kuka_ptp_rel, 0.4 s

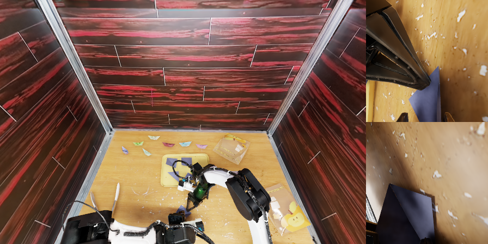R joints 35 122 74 -51 -47 -17, 200 -8 15, -53 52 -67, 52 -43 -74, 0. L joints -79 90 34 -2 -40 19, 162 18 36, 69 -27 -67, -72 -17 -67, 27. Camera -57 -1 888, 70 4 -71, 4 -100 -1

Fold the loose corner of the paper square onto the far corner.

L: PTP_REL {A1 6.40, A2 -1.48, A3 -0.15, A4 2.50, A5 4.01, A6 7.05}
L: GRIP(27.3)
